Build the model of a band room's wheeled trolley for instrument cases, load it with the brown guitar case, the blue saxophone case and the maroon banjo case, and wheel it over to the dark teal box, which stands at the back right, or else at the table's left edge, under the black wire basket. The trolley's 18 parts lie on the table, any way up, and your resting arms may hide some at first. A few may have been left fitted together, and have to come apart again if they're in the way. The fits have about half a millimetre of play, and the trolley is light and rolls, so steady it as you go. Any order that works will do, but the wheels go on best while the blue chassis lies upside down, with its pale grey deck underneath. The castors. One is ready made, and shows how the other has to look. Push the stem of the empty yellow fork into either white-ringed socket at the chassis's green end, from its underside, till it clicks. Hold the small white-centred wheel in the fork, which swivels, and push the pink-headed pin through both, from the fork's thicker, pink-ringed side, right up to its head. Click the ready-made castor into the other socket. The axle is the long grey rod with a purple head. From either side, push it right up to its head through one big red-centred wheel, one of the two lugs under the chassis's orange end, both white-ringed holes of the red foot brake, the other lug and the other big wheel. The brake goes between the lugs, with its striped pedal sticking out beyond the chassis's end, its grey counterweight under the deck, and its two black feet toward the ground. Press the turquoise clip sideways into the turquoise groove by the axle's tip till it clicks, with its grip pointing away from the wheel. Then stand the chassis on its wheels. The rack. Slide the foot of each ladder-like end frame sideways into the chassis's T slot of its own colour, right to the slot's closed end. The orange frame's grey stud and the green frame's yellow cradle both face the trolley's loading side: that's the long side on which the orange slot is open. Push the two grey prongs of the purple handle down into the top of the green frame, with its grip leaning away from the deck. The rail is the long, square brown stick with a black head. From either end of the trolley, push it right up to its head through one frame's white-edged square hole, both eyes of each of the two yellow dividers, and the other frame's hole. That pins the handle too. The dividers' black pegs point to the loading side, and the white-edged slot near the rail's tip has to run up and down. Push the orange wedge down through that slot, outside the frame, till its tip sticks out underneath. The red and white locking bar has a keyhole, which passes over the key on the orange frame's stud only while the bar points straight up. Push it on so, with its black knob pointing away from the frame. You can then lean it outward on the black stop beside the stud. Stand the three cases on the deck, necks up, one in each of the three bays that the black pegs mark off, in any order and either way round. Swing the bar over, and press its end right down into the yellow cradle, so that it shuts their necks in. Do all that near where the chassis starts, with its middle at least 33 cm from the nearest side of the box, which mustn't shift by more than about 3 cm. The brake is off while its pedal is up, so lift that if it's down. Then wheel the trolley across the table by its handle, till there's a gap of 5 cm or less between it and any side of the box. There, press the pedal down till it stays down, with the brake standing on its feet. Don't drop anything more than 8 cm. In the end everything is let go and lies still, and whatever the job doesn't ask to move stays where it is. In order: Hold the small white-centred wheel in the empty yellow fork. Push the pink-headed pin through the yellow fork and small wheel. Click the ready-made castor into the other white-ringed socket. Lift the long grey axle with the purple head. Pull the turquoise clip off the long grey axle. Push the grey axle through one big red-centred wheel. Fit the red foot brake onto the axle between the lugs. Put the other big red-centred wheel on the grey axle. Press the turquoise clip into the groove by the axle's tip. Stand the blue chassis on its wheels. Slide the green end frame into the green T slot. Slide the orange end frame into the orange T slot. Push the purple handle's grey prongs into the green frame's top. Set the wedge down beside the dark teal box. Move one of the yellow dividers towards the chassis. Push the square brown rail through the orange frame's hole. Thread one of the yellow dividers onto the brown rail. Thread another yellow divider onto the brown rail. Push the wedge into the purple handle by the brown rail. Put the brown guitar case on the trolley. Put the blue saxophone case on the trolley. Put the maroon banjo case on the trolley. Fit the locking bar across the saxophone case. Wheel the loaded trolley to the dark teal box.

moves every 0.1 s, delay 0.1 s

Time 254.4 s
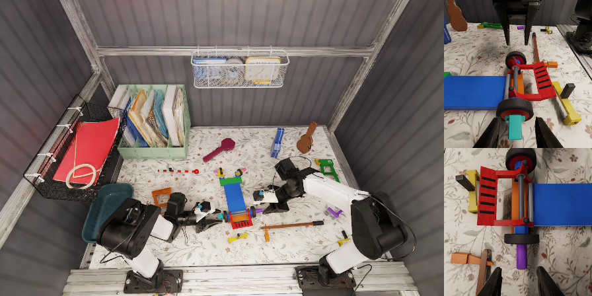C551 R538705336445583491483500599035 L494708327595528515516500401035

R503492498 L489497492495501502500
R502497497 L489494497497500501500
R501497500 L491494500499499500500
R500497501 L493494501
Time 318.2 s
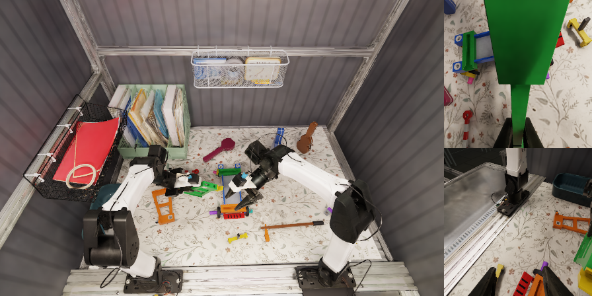C551 R504674325428549451446504584068 L469688350568573509493519402010

R498526515503514476521 L519483530488500471491
R496526518504517476512 L517486531488499471491
R496525521505519476500 L514487531488499471491
R495523524506521478500 L512488528489498472491
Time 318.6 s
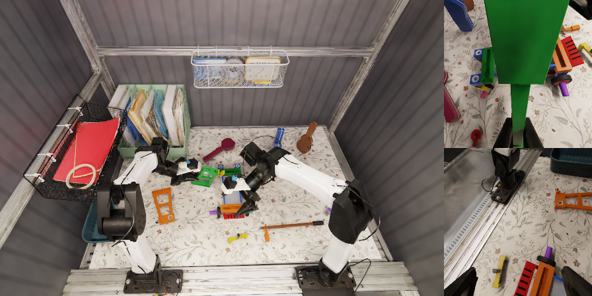C551 R502681327435564459459515590088 L473689362581558504496513401010

R495521526506523479500 L510488527489498473491
R495517529507525481500 L506489526490497474491
R494515530508526483500 L502490527491497474491
R493512532509527485500 L498496523492496476491
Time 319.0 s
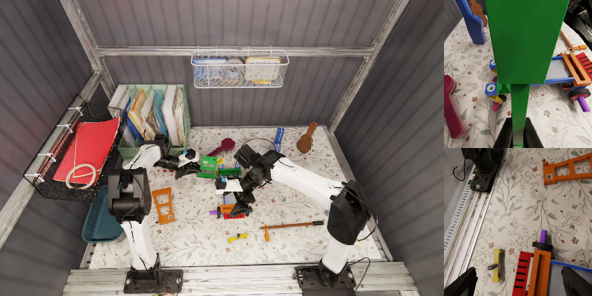C551 R501687330443577472480520596088 L475690373590543503500508400010

R492509533510528487500 L495500520492496479491
R492506533510529489500 L495507511492496483491
R492503534511530491500 L496511507493496487491
R492500535511530494500 L497506502494497489491
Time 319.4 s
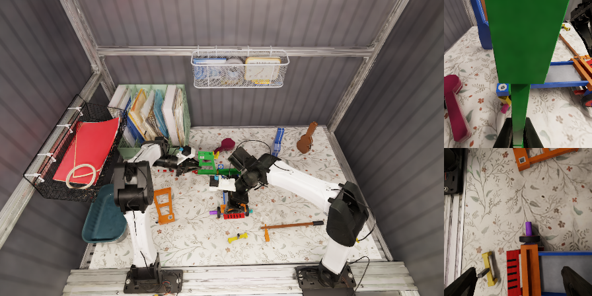C551 R499690335449585489505516599088 L473695378594533505503505400010

R491498536512531495500 L499501500494498490491
R491496536512531497500 L499498499493498491491
R491494535512531499500 L499497498493498491491
R491490535512531501500 L499496498494498492491
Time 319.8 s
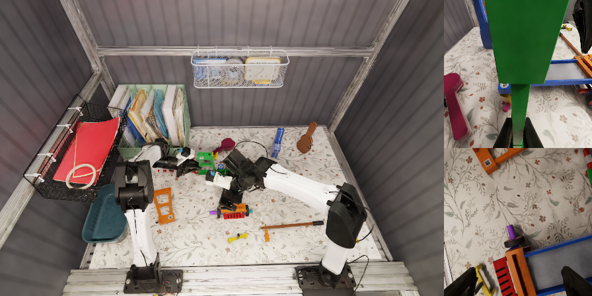C551 R496691341454588507531509595088 L473696378595532505504505400010

R491488535513532503500 L499496498494498492491
R491486534513532505500 L499496497494498493491
R491484533513532506500 L500497497494499494491
R492483532512532508500 L501498497495500496491
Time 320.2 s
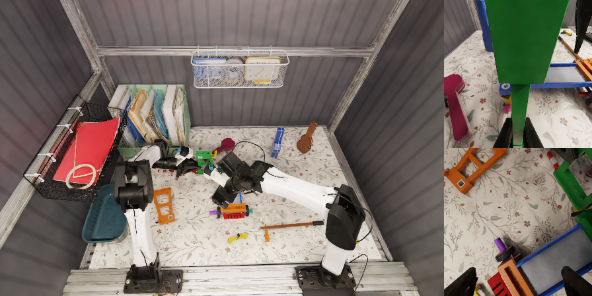C551 R494690345456587522551504586088 L472696379596528506505503400010

R493481532512532509500 L501499497497500498491
R496485530512532509500
R500489529512532508500 L500497501
R506498527511532507500 L500497501
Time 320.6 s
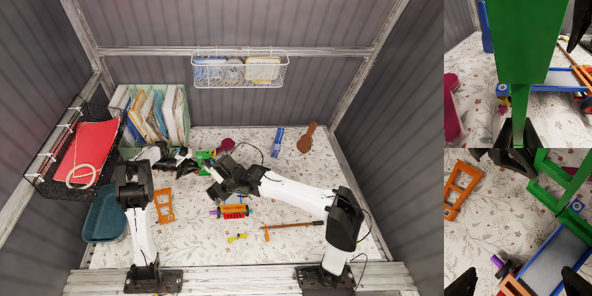C551 R492688349460583538571502570088 L473696378597525505506498400010

R511504527510533506500 L500497501
R515510525510532505500 L500497501
R517511523511531504500 L500498501
R517510521511529504500 L500497501
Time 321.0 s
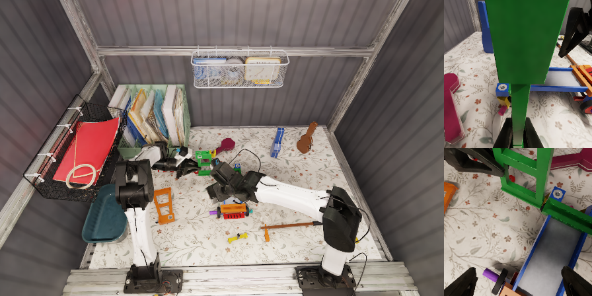C551 R495694352470582550587501550088 L473696378597525505506498400010

R517507520512527504500 L500498501
R515503519512524504500 L500498501
R514501517512522504500 L500498501
R512498516512519504500 L500498501
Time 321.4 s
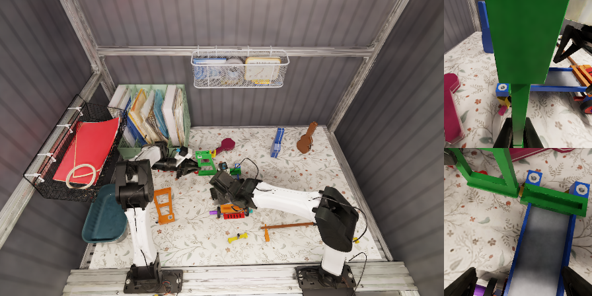C551 R501702353483580558596500529088 L473696378597525505506498400010

R512497515512518504500 L500498501
R509494515511514503500 L500498501
R508493515511513503500 L500498500
R507492515511512502500 L500498500
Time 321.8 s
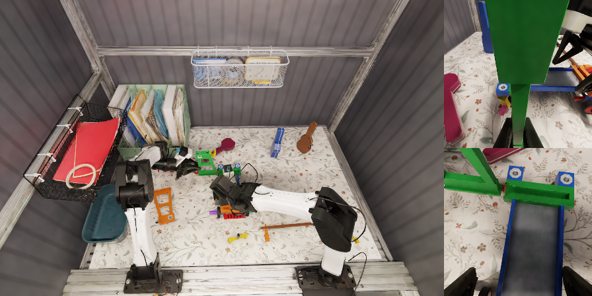C551 R503704354488578561598500519088 L473696378597525505506498400010

R508493513511512502500 L500498500
R508494512510510501500
R508495511509510501500
R508495511509509501500
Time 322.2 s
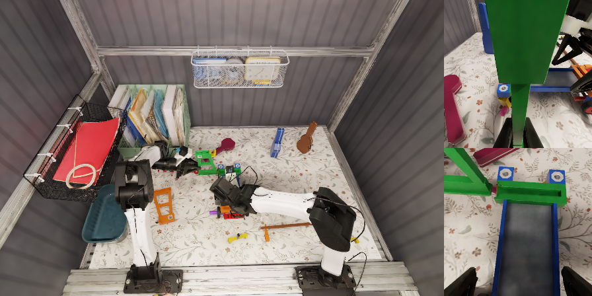C551 R505705354491577564599500513088 L473695378597525505506499400010

R506494511509508501500
R505492510509506500500
R503490511508506500500
R503489511508505501500
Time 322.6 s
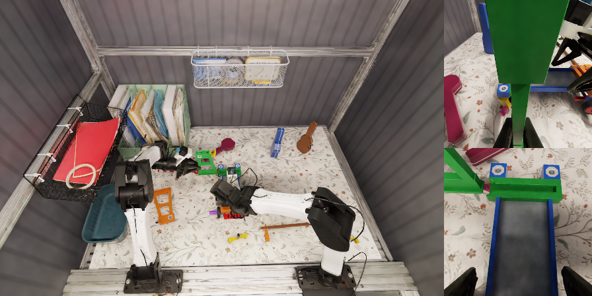C551 R506707354493576565599500510088 L473695378597525505506499400010

R503489512508505501500
R503488511508505501500
R503489510507504500500
R503491508506503500500
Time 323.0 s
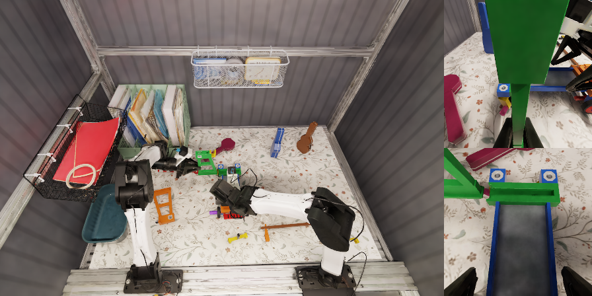C551 R506706355495574568600500508088 L473695378597526505506499400010

R502493506504502500500
R501495503
R500497501
hold
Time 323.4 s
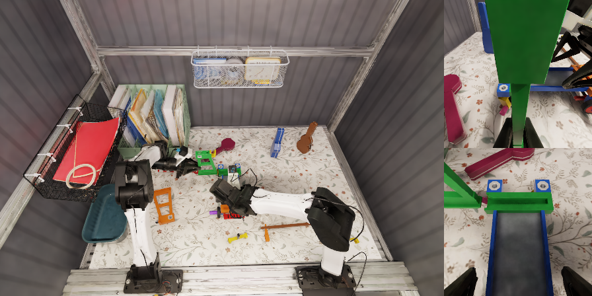C551 R507705356496571570600500506088 L473695378597526505506499400010

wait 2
R497500503
R496501505500499502500
R496501505
R496504506
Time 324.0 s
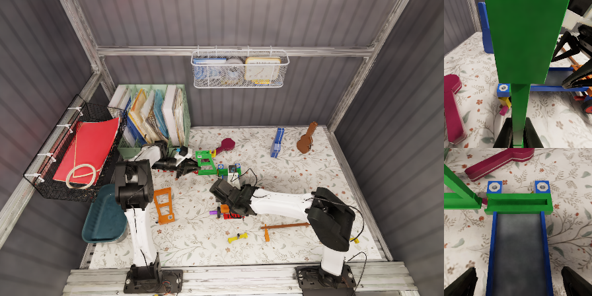C551 R506704357496570571600501506088 L473695378597526505506499400010

R498508505
R499511506498499499500
R501514506497499498500
R501514504497499497500
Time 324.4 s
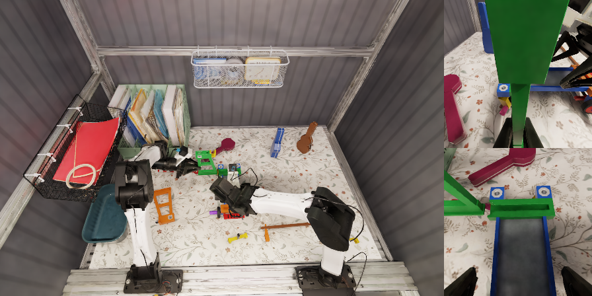C551 R506705358496570572600502505088 L473695378597526505506499400010

R499510503498498498500
R497506501
R497505501
R497505501
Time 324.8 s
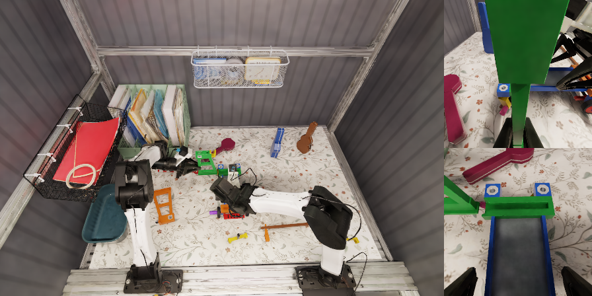C551 R507706359496570571600501505088 L473695378597526505506499400010

R498506501
R498505500
R498504500
R498501500
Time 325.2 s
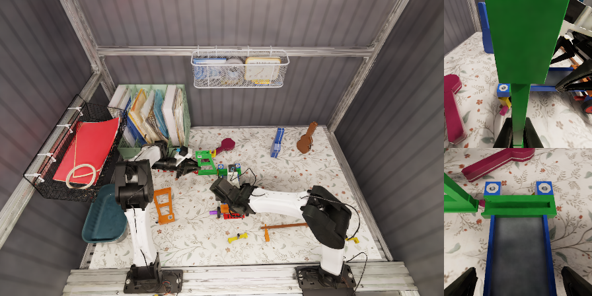C551 R507707359496571571600499506088 L473695378597526505506499400010

hold
hold
hold
R499500502
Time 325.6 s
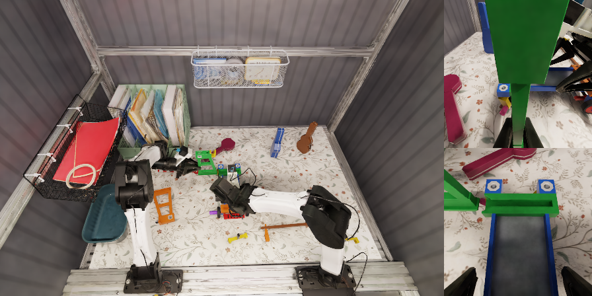C551 R506707359496571570600500507088 L473695378597526505506499400010

R499501504
R499503507500501501500
R500505508
R499506508
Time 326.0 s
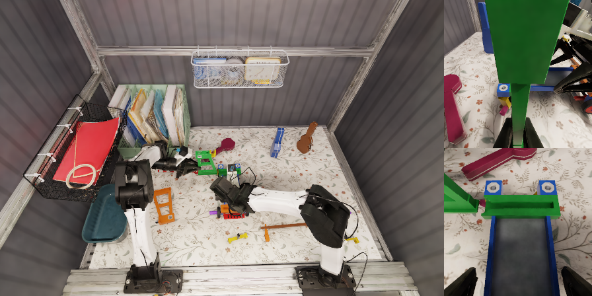C551 R506708361496571570600500506088 L473695378597526505506499400010

R499505507
R498504506
R499504506
R499505506
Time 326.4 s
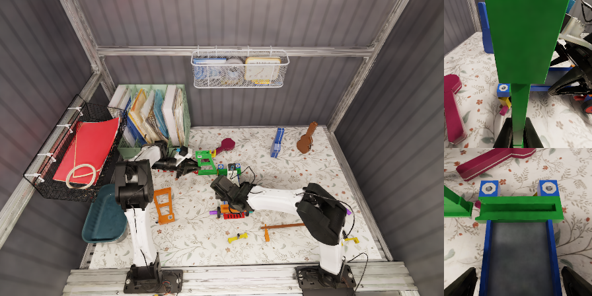C551 R506710362496572570600500505088 L473695378597526505506499400010

R500505506
R500504504
R500502502
hold
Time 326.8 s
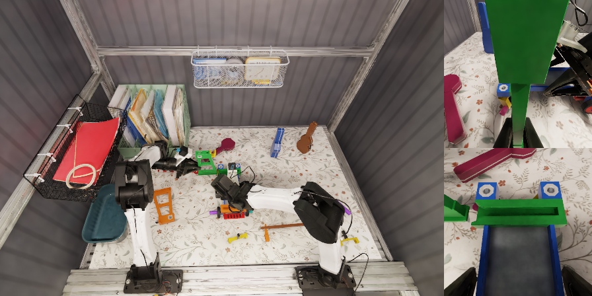C551 R506712364496571570600501505088 L473695378597526505506499400010

hold
hold
hold
R501502499
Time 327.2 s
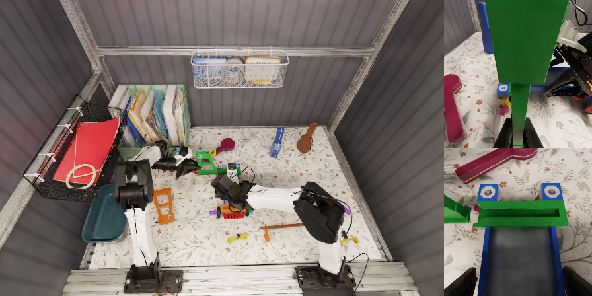C551 R506711365495571570600501506088 L473695378597526505506499400010

R501503498
R502503497
R502504497
R502504497
R502504497
R503504497
R503504497
R503504497
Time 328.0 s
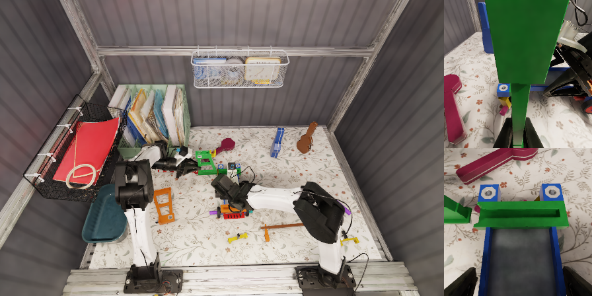C551 R506712364495571570600501506088 L473695378597526505506499400010

R501501499500500499460
R500500500500501500460
R501499500500501500460
R501499500500501500460
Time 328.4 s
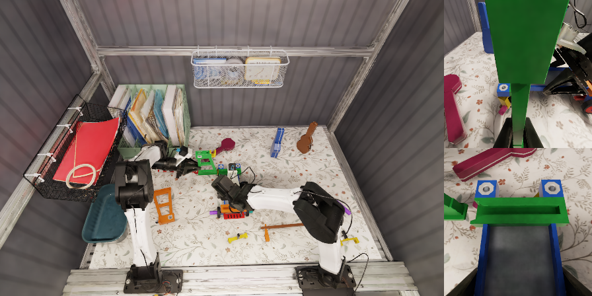C551 R507712364495571570600501506076 L473695378597526505506499400010

R501499500500500499460
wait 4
L501501502
L503501504499499500491
L504502504
L505502504
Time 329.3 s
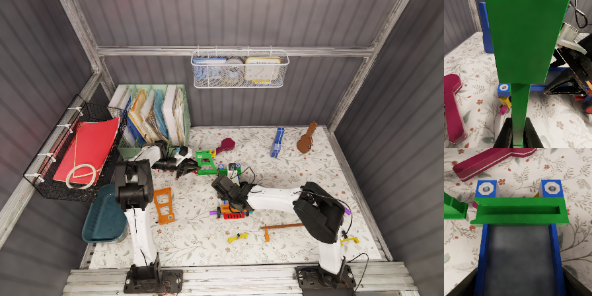C551 R507712364495571570600501506076 L472695379596526506506499400010

L507502500
L508502498
L506501498
L503500500
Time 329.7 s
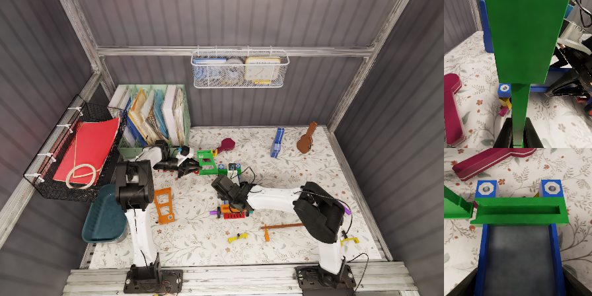C551 R507712364496571570600501506076 L474696379596526506507498400010

hold
hold
hold
hold
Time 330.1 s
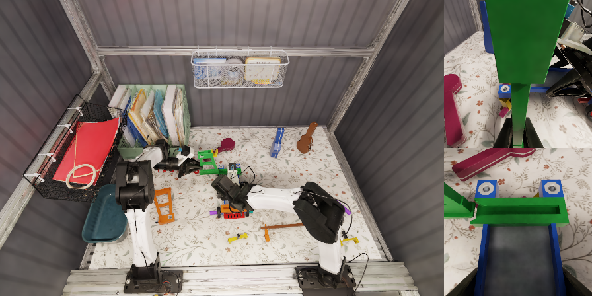C551 R507712364496571570600500506076 L474696379596526506507498400010

hold
hold
hold
hold
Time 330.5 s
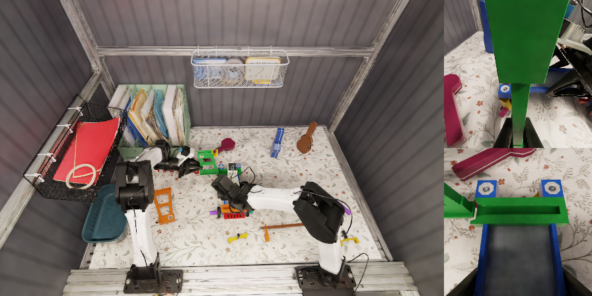C551 R507712364496571570600500506076 L475696379596526506507499400010

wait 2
L501500499
hold
L502501500500501500491
L502502501
L502503501
L501504501
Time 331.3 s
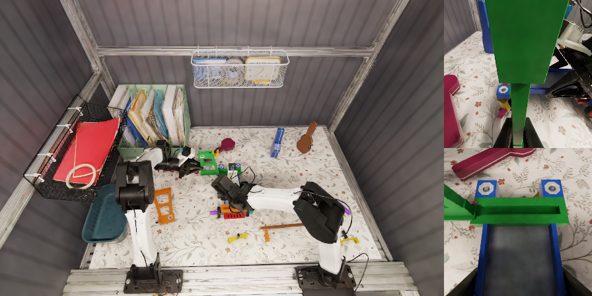C551 R507712364496571570600500506076 L475696378596526506506498400010

L501505501
L500506501
L500506501
L500506501
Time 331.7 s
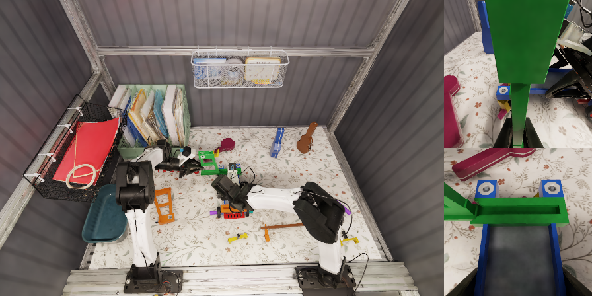C551 R507712364496571570600500506076 L475696378596526506506499400010

L501506502
L501506502
L503506503
L504506503
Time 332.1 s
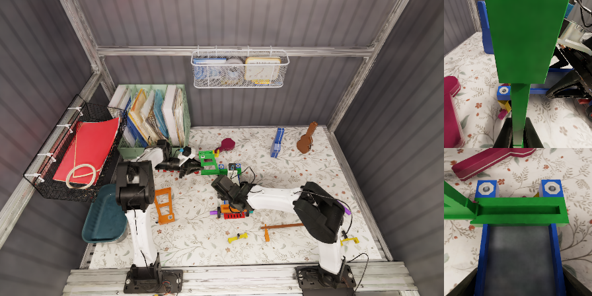C551 R507712364496571570600500506076 L476696379596526506506500400010

L505506503
L506505503
L508505501
L509503499
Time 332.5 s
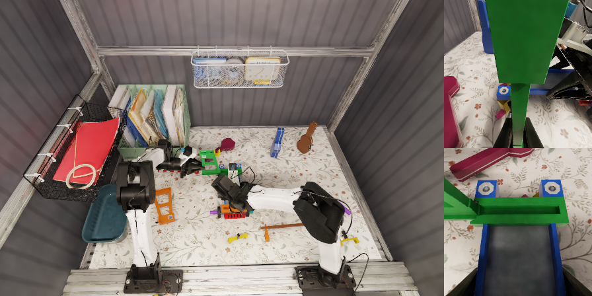C551 R507712364497571570600500505076 L477697379597526505506498400010

L506502500
L503502500
L501502501
hold
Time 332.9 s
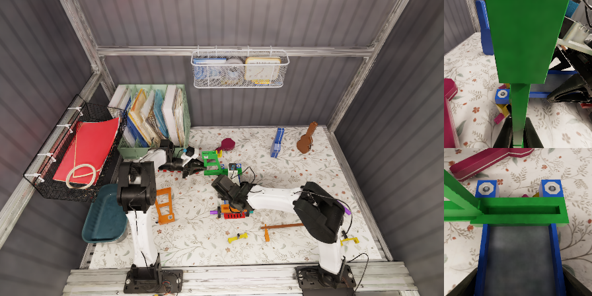C551 R507712364497571570600500505076 L479697379597525506506499400010

hold
hold
hold
hold
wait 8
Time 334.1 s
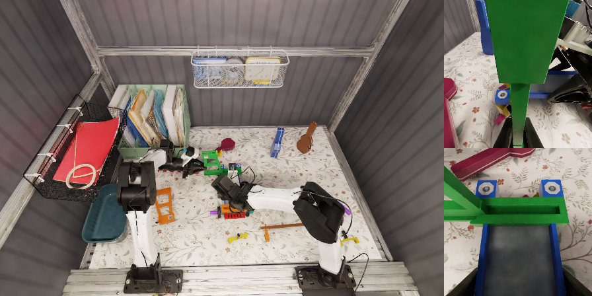C551 R507712364496571570600500506076 L479697379597525506506499400010

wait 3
L502500500500500499491
L505498500
L509497502501501498491
L512496502
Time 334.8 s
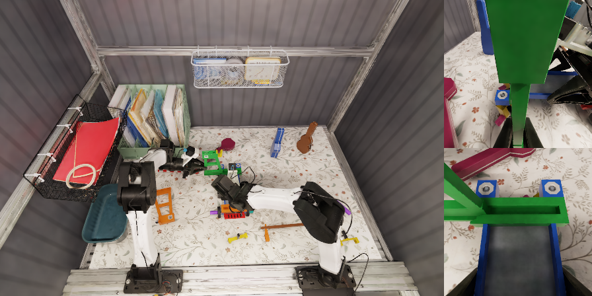C551 R507712364496571570600500506076 L480697379597525505506498400010

L515496502502501498491
L517496502
L518496501
L520495501
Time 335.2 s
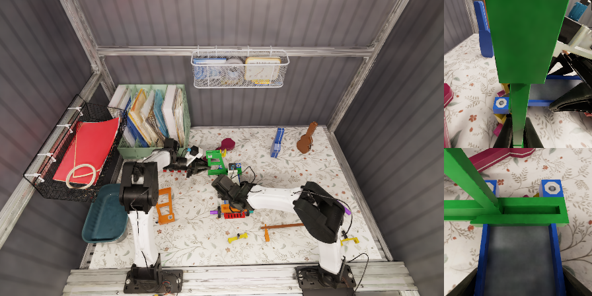C551 R507712364496571570600500506076 L485697379597524504505498400010

L520495501
L520495501
L520495500
L520496500
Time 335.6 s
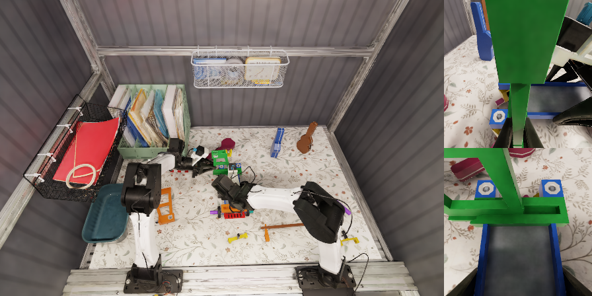C551 R507712364496571570600500505076 L490697380597524505505499400010

L520496499
L519496498501500500491
L514496498
L513496498
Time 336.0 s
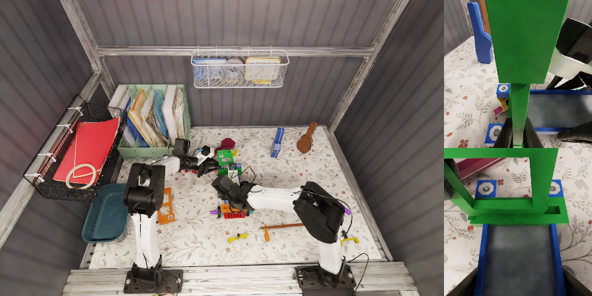C551 R507712364496571570600500505076 L496697380597525505505499400010

L511497498
L510496497
L510497496501501499491
L510497496
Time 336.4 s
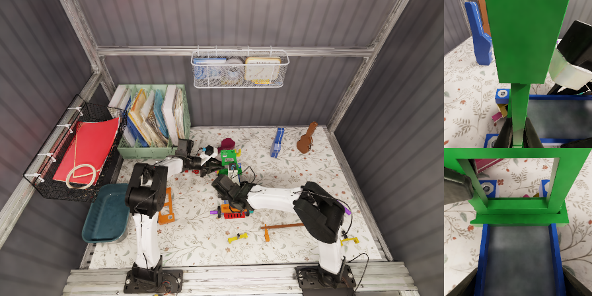C551 R507712364496571570600500505076 L499697380597525505505499400010

L510497495
L510497495
L509497495
L509497494
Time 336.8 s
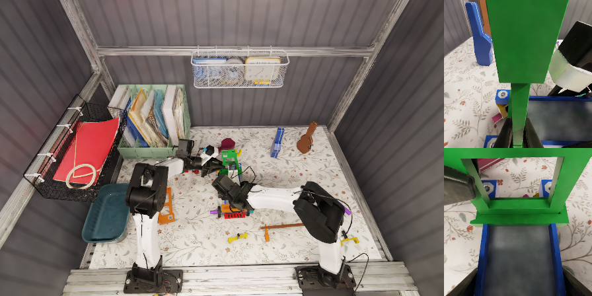C551 R507712364497571570600500505076 L499697380597524505506499400010

L509497494
L508497494
L508497494
L508498495
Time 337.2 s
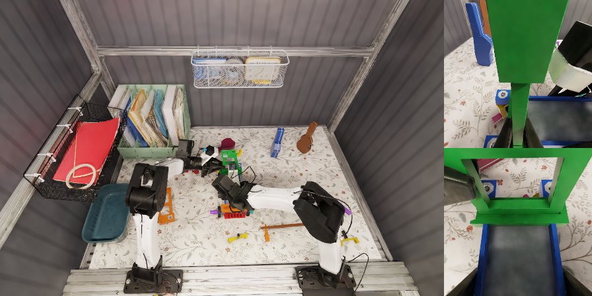C551 R507712364497571570600500505076 L499697380597524506506500400010

L508498495
L507498495
L507498495
L507498495
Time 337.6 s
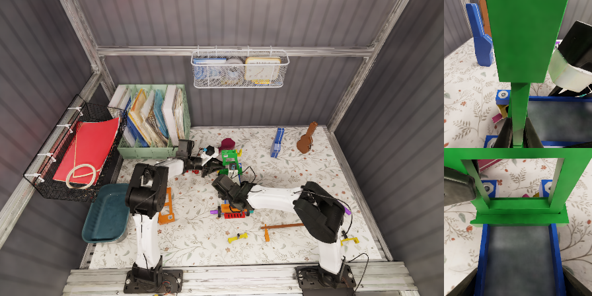C551 R508712364497571570600500505076 L499697380597524506506500400010

L507498495
L507498495
L507498495
L506498495
L506498495
L507498495
L507498495
R498500500500500500514 L505498497
R498500500500500500514 L504497499501501500491
R498500500500500500513 L501500500500500500491
